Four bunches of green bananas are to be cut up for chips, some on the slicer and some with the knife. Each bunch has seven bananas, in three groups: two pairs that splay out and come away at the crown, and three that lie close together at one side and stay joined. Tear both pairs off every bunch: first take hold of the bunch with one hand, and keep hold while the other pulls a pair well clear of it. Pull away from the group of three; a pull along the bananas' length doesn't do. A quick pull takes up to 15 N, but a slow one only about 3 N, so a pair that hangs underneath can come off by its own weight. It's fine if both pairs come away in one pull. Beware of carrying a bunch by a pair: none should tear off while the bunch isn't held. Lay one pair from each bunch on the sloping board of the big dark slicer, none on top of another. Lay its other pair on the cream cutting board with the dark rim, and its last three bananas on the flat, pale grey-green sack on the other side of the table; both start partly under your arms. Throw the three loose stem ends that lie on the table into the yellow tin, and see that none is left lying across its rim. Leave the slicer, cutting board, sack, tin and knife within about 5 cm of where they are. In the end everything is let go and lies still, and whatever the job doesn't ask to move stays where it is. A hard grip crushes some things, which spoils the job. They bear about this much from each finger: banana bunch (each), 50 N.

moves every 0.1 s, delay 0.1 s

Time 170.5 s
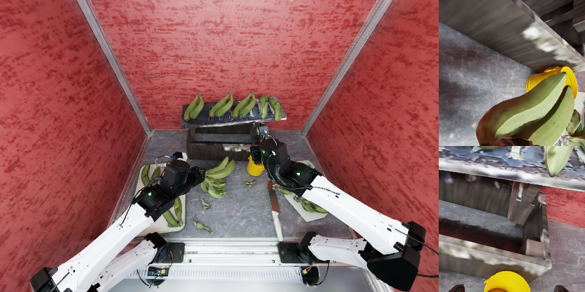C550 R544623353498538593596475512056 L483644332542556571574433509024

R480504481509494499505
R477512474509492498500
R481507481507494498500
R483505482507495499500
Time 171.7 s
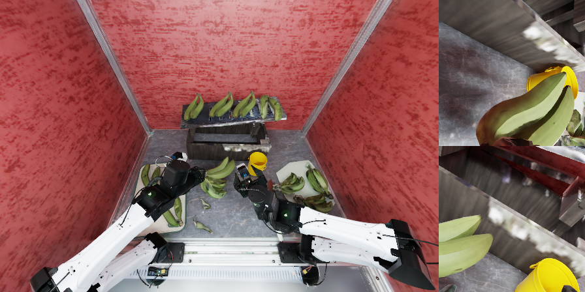C550 R526639330476524594586460532066 L483644332542556571574433510024

R481508478507494500500
R478516472507492498500
R481512478506494498500
R482512480506494498505
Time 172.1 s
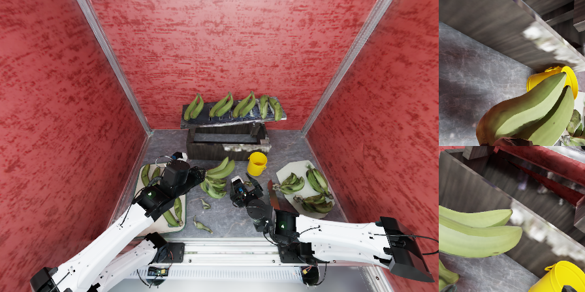C550 R521644322468519593582457537066 L483644332542556571574433510024

R481512478506493498505
R477518472507491497500
R481514478505493498500
R482513481505494498500
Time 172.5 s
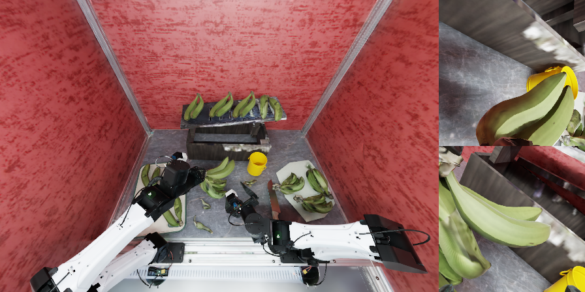C550 R515649314460516590576451542070 L483644332542556571574433510024

R483509482505494500500
R482513480505493499500
R483513481505493498500
R488507488504495499500
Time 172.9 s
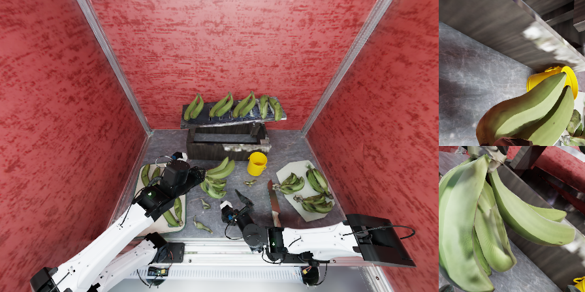C550 R511654308454513588571447545070 L483644332542556571574433510024

R489504491503496500500
R490504491503496500500
R489508490503496499500
R490509491502495498500
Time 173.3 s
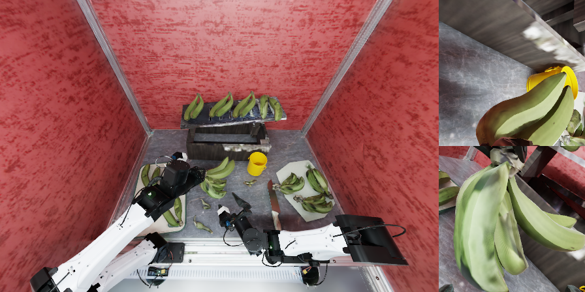C550 R508655306451510587570445546070 L483644332542556571574433510024

R491508492502496498500
R491507492502496499500
R489509491502495498500
R491509492501495498500
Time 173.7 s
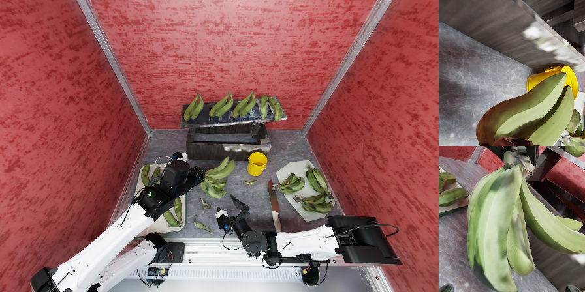C550 R507656304449509585568443546070 L483644332542556571574433510024

R493506494501496499500
R493504494500497499500
R493505494500497499500
R494506495500497499500
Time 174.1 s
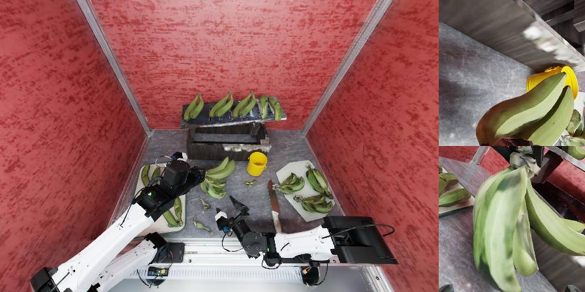C550 R506657303448508585567442547070 L483644332542556571574433510024

R494506496500497499500
R494506496500497499500
R495505496
R497502497
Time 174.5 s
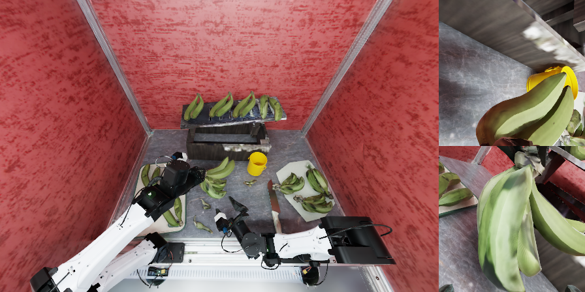C550 R505658303447508585566441547070 L483644332542556571574433510024

R498501498
hold
hold
hold
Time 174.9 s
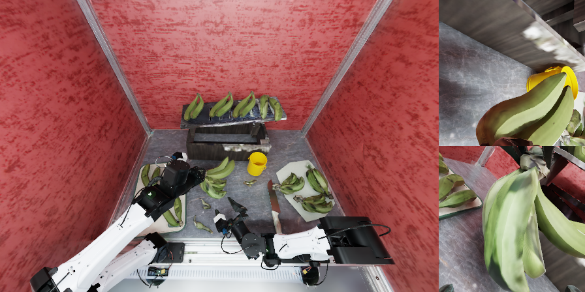C550 R505658302446508584566442548070 L483644332542556571574433510024

R491504511499500500500
R482506520499500501500
R481504519
R481497521499500504500
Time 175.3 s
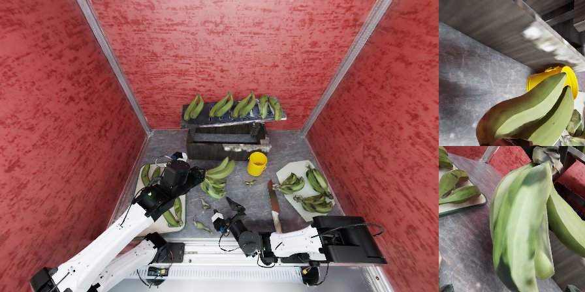C550 R502662305446511583563440549070 L483644332542556571574433510024

R482491518500499506500
R483491520500499505500
R485493518500499504500
R488493513500499503500
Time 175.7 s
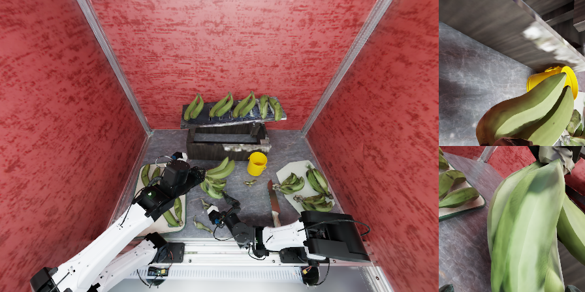C550 R498663310446511584564441549070 L483644332542556571574433510024

R489492511501500503500
R490493510
R491493511
R492493512
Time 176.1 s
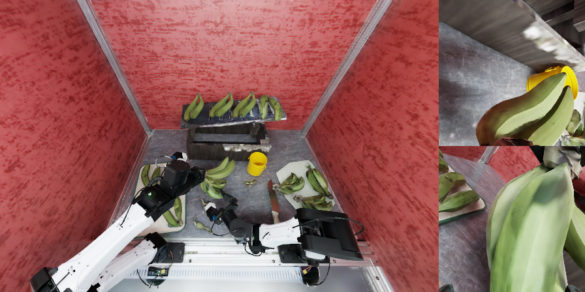C550 R496663313445510583564442550070 L483644332542556571574433510024

R493492513500501503500
R493492513500501503500
R494493509500501502493
R494494506500501502493
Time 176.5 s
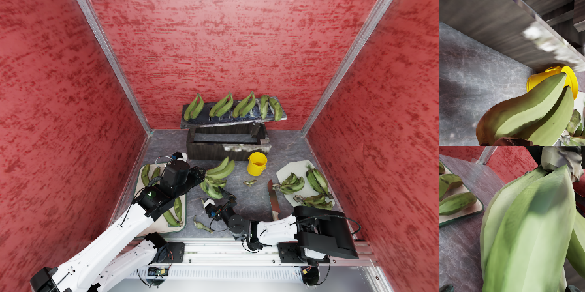C550 R495663316446510583565442549069 L483644332542556571574433510024

R496496504500501501486
R496496504500501501486
R497496504500501501486
R497496504500501501486
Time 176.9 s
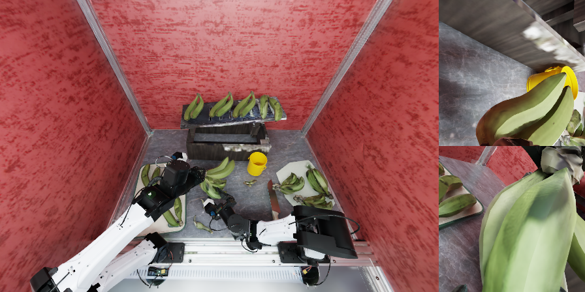C550 R494663316446510583565442549051 L483644332542556571574433510024

R498496504500501501486
R498499503500500500486
R498499501500500500486
R499499501500500500486
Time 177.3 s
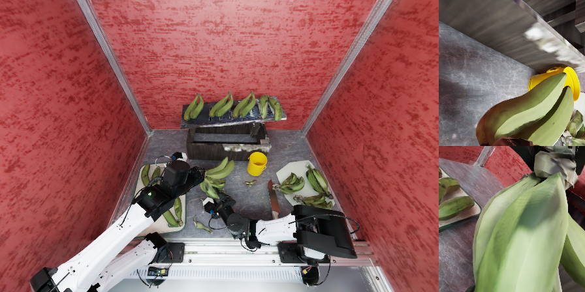C550 R494662317446509584566443549036 L482644332541557571574434510024

R499499500500500500486 L502499500
R499499500500500500493 L502499500
R499499500500500500493 L502499500
R500499500500500500493 L502499500
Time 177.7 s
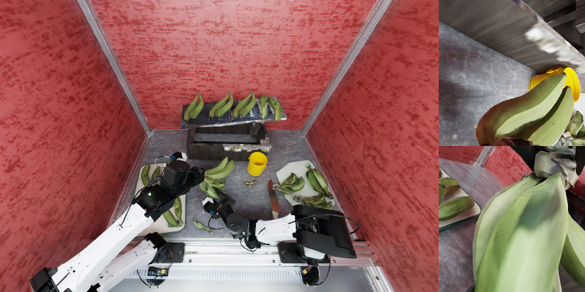C550 R493662317446509584566443549035 L482644332541557572574434510024

L502499500
L502499500
L502499500
L502499500
L502499500
L502499500
L502499500
L502499500
L502499500
L502499500
L502499500
L502499500
L502499500500500499540
L502499500500500499540
L499503499500500502530
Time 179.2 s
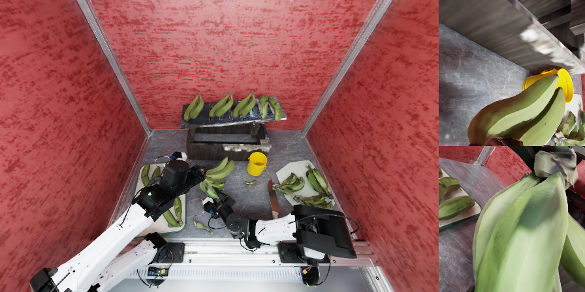C550 R493662317446510584566443549035 L483643333543555572572431510038

R499496500 L492510499499499507505
R499496500 L492511498499499508500
R500496500 L491511498499499508500
R499496500 L492511498499499508500
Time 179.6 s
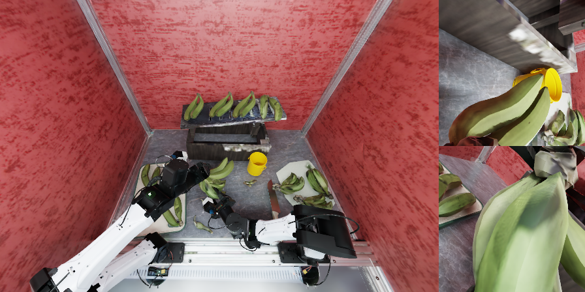C550 R493663317447511584565443549035 L485641333546552572569428508068

R499496500 L492511498498499507500
R500496500 L487502489498498505500
R500496500 L482492479497498504500
R500495501 L479479469497501505500
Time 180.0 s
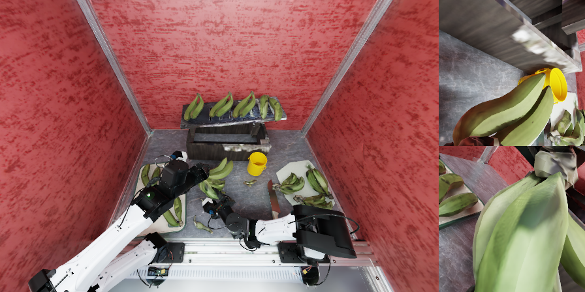C550 R493663317446511583564442550035 L484641333545553572571430507068

R501493501501501504490 L477475464495504507500
R501488501501501506490 L487496477490509516500
R501486502501502507490 L499518492485514523500
R501487502501502507490 L510530505483518528500
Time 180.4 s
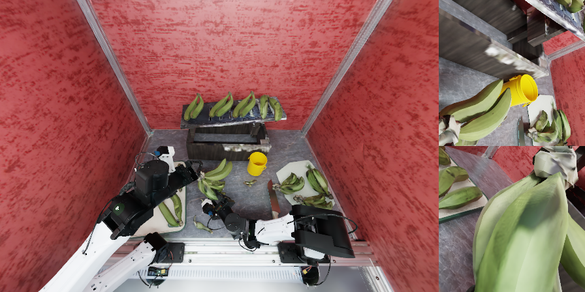C550 R493665316445514583561440551035 L479619325548542577571429495068

R501487502501502507490 L515537511482521529500
R501488501501501506490 L517535509484522528506
R502491501501501504490 L516531507486523526506
R502494501500501503490 L516528504488524524509
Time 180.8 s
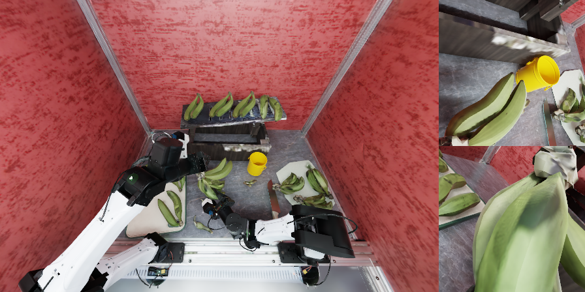C550 R493663317445511583564442550035 L485621332547560565584448486071

R502497501 L518533505487524523506
R502498501 L519543504486523524509
R501498500 L520549503485523524506
L520551500485523524509
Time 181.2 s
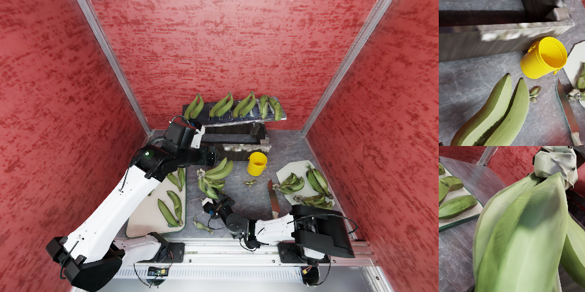C550 R493663317445510583565442550035 L492622339548570554588465468082

R500498500 L519550497485522522506
L512545492486517518500
L507542490486515516500
L505539489487513514500
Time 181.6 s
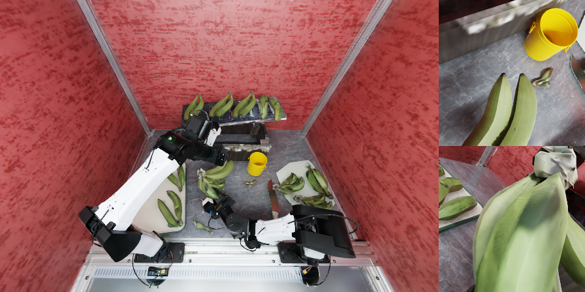C550 R493662317445510583566443550035 L499629343544579542585478452089

L506537491487511513500
L505538490486510513500
L501536489486507511500
L498534488486506510500
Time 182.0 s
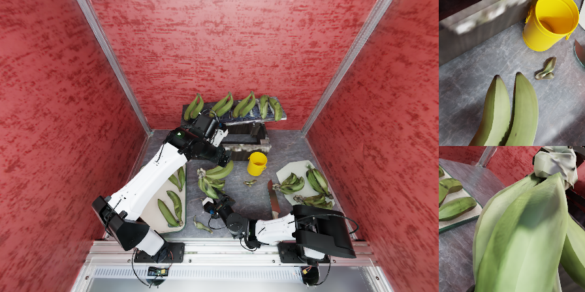C550 R493662317445510583566444550035 L503631344543582538581484444089

L498533487487505510500
L499533488487505510500
L501535489486506511500
L499535489486505511500
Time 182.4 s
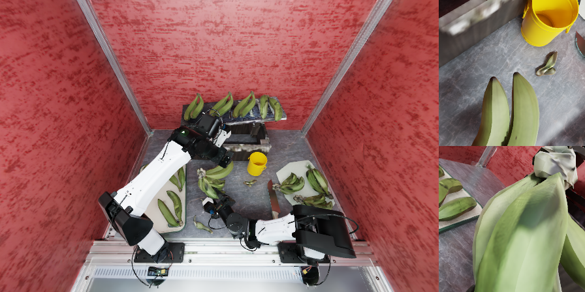C550 R493662317445510583566444550035 L504633344542584535578487439089

L497533489486503510500
L494531487487502509500
L493528486487500508500
L492527487487500507500
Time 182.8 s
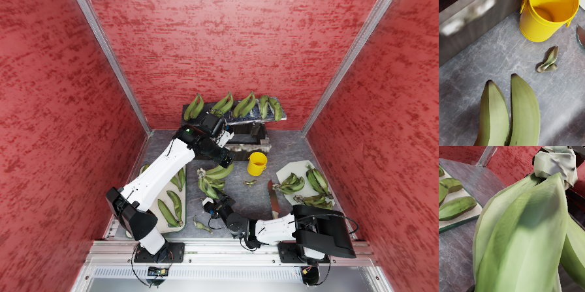C550 R493662317445510583566443550035 L506635345540586532576489436089

L493527487487499507500
L493527488488499507500
L493525489488499506500
L494519490491499505500
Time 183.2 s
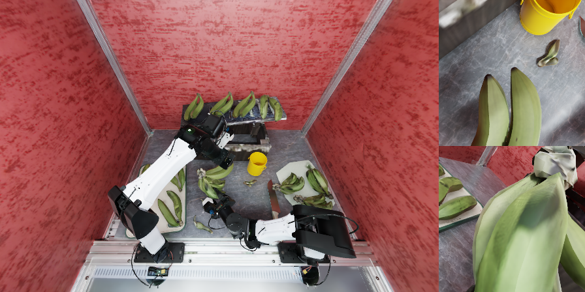C550 R493662317446510583566443550035 L505638344538588528576488436089

L495512491493499503500
L497507494496499501500
L498505496
L499503498
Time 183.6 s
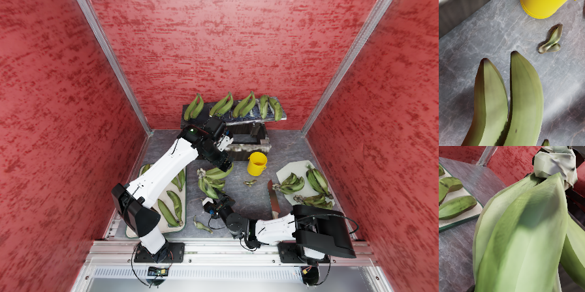C550 R493662317446510583566443550035 L504641341534591523576487437089

hold
L501496501
L501496501
L500496501
L500496501
L501496501
L501496501
L501496501
L500496501
L506505506
L511514510502500498500
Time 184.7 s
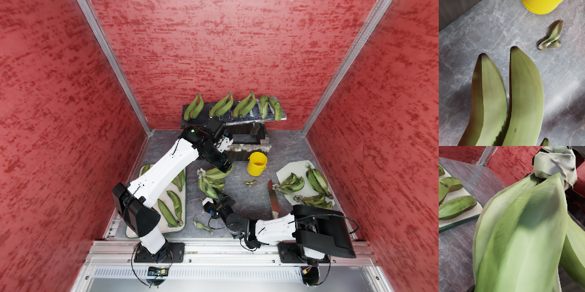C550 R493662317446510583566443550035 L504643341534592522577486437089

L514526512
L516537511499500499500
L516536510
L516534511498500499500
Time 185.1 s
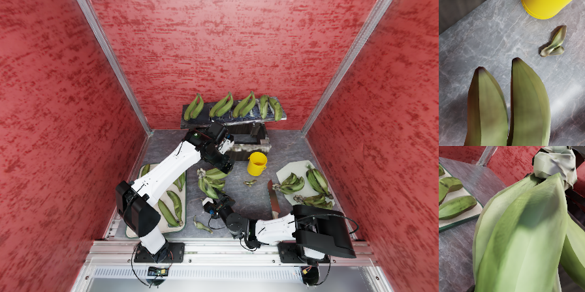C550 R493662317446510583566443550035 L506648343535591523577486437089

L513532509
L511530506497500501500
L508523503497500502493
L506517502497500501493
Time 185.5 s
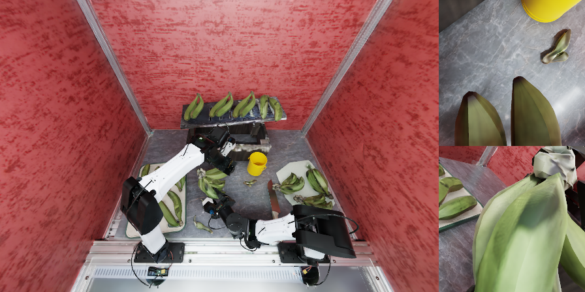C550 R493662317445510583566443550035 L509655345536590523577485438088

L504514501498500502486
L503513501498500502486
L502513500497500502486
L503513498496501501486
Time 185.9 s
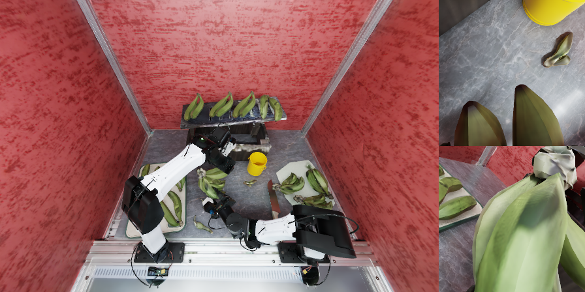C550 R493662317446510583566443550035 L509656346536590524577486438071

L503513497496501501486
L502511497497501501486
R499498499 L502509497497501501493
R499497499 L501507497497501501493
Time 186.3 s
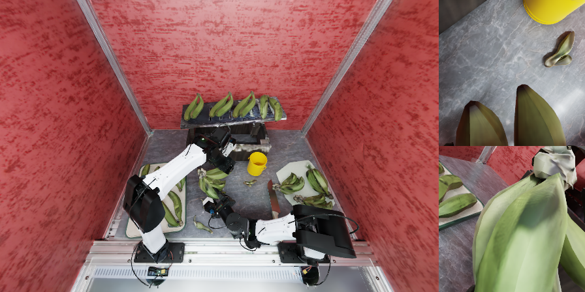C550 R494663317446511584566444550035 L510657346536591523577485438068

R499496499 L504503502498500501493
R498495499 L506499506
R497494499 L509492514
R497494499 L511486519
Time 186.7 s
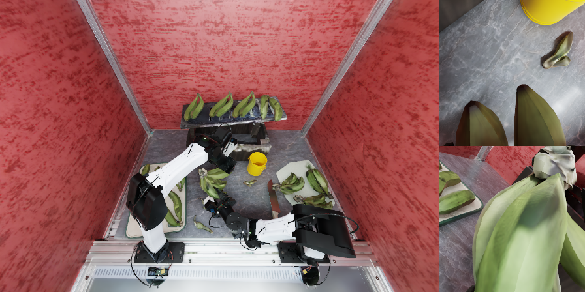C550 R494664318447512584566444550035 L511658347536591521576484437068

R496494497503498500490 L512480524
R494495494502497500490 L512476528
R492497492501496500490 L511475530505499500490
R494500494499497502490 L507476526505499499490
